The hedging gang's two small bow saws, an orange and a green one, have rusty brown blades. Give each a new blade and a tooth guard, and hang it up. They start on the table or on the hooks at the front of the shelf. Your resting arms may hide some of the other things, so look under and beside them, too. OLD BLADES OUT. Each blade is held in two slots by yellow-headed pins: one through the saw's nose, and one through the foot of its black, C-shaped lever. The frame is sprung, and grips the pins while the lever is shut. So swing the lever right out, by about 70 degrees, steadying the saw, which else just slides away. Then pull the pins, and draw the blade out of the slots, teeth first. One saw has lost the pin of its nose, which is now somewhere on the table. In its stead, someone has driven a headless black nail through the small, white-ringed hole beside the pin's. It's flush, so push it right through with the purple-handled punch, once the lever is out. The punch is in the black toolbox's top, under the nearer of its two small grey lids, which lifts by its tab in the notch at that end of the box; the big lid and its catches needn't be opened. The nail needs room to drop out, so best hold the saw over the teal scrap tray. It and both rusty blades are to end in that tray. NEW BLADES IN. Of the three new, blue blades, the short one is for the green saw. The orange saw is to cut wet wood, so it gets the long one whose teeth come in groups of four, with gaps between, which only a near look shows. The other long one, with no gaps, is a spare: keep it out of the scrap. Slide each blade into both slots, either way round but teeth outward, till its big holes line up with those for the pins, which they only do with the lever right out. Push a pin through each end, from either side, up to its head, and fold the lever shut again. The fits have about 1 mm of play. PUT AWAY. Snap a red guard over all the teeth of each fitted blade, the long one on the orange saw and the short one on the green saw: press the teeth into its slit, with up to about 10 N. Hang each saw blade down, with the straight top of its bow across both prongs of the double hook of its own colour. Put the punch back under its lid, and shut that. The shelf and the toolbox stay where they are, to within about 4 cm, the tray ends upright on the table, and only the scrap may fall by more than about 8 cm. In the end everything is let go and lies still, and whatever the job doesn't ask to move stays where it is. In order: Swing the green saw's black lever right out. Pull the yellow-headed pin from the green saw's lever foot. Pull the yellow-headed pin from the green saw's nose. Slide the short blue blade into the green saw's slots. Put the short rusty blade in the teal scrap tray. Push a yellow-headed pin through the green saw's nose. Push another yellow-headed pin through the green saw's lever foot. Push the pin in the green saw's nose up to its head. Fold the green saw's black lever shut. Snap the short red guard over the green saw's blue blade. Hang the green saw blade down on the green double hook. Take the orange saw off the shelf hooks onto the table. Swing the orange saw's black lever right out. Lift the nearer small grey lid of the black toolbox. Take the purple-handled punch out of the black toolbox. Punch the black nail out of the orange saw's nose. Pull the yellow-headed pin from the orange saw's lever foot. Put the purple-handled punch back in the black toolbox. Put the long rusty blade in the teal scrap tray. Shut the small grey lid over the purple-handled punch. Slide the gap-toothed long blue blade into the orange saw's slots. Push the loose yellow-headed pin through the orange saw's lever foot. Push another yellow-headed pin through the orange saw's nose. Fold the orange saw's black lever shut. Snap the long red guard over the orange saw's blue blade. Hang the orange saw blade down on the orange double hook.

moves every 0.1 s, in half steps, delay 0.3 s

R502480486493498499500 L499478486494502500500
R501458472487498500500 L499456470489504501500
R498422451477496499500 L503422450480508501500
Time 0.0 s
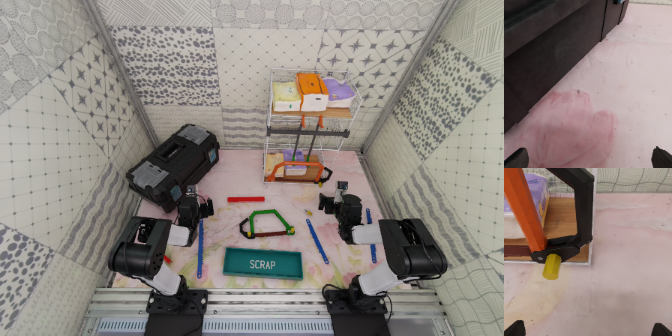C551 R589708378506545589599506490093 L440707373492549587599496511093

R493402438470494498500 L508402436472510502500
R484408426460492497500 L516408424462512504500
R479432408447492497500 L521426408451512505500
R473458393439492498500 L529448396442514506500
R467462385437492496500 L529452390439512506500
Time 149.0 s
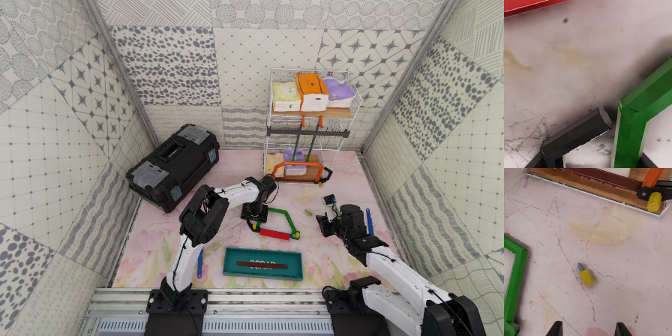C551 R572703351483565574598500522040 L501719359497600501599503484061

R512464569556528511500
R514452570561528512500
R514444570564528515500 L500488500
R516436567566528515500 L500476500
R515434563566528515500 L500456500
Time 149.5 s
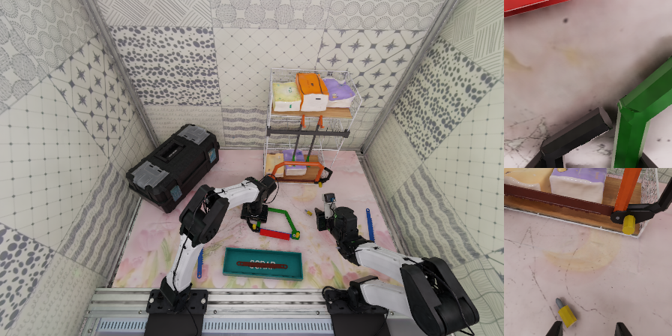C551 R573707360492552585599499510040 L501719359497600501599503484061

R515426563566526515500 L500436500
R512422571556520514500 L503422503
R513420580545512512500 L503412503
R511436552529508509500 L492408493515500495490
R513466522515504505500 L483404486529500494490
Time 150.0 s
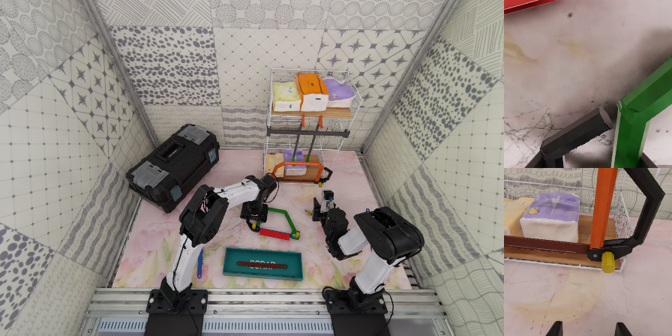C551 R575707376505526597600501495040 L501717358496600500599504484061

R505498497 L471404478543498492490
R504506493 L472406481554498489490
R504506493 L476416488561498487490
R504506493 L480420496566498485490
R504506493 L479420503568496485490
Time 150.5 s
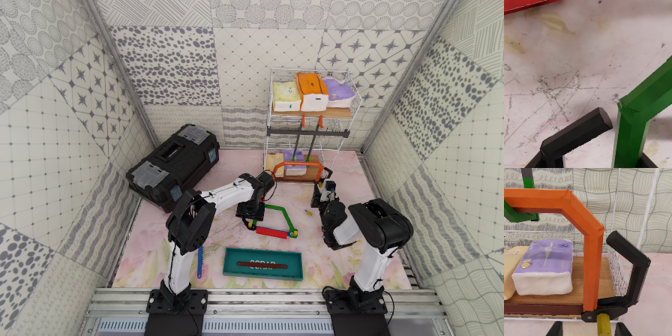C551 R575697386508510599599507491040 L496705354495600509599506485061

R504508493 L482418508571494482490
R502508494 L482414508571494482490
R500506497 L481412507574492482490
L481412510571492482490
L484416513565490482490
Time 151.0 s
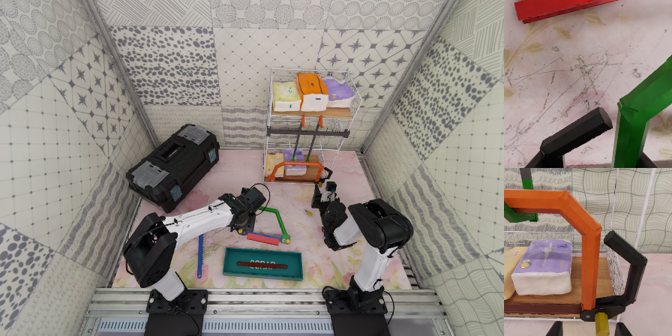C551 R576698385508510599599507491040 L487696346498592539599508486061

L488422516557490483490
L499434520544490482490
L500440518538492483490
L500442516537492484490
L498444511534494485490
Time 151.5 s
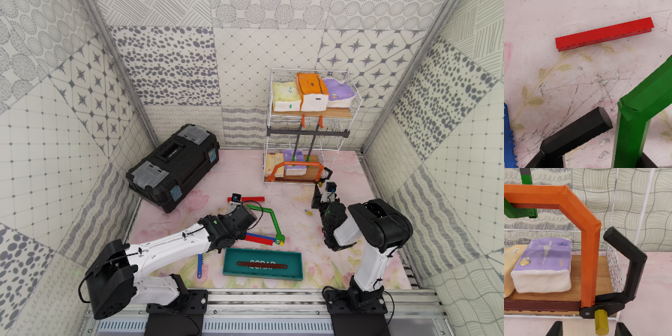C551 R576698385508510599599507491040 L481689341501577564599509488061

L499442510534494485490
L500442513533494483490
L499444510534494485490
L499444510533494483490
L504448511529496485490
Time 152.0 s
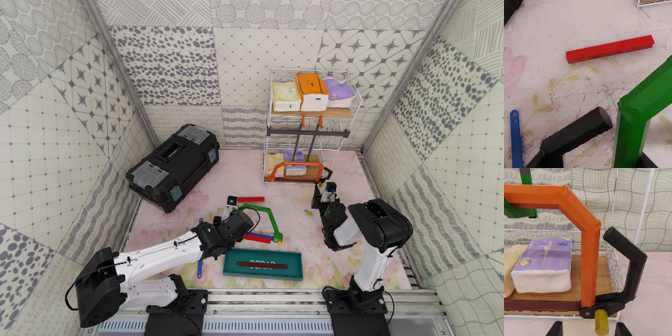C551 R576698385508510599599507491040 L478686340501569572599509490061

L507452514523496486490
L510456516520496486490
L510458513519496487490
L510458513519496487490
L510460513519496487490
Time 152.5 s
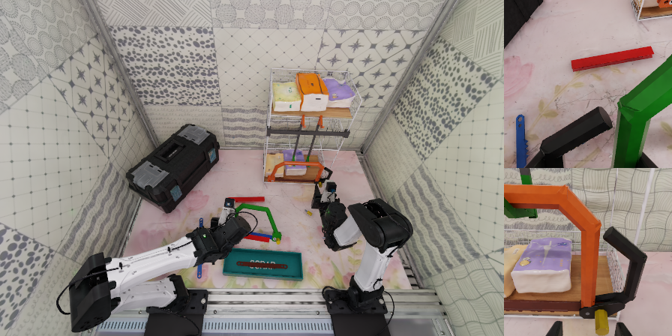C551 R576698385508510599599507491040 L477684339501564577599508491061

L508464512516498487490
L508474509511498491490
L505486507507498495490
L503496503
hold
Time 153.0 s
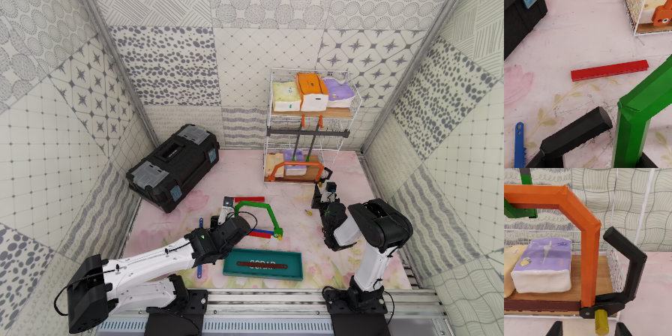C551 R576698385508510599599507491040 L478680341503558581600505493061

hold
L501504498
L501504498
hold
hold
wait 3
